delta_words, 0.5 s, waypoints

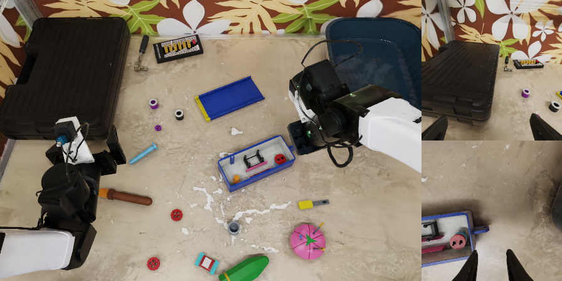R 186 620 335, 0 94 34, 95 -10 29, 33. L -276 584 335, -12 17 98, 99 -5 13, 93. Camera 703, -3 88 48, 100 4 0

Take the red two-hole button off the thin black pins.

R left 34 down 8 near 16 tipnear 18 ccw 5 tipright 2 close 1
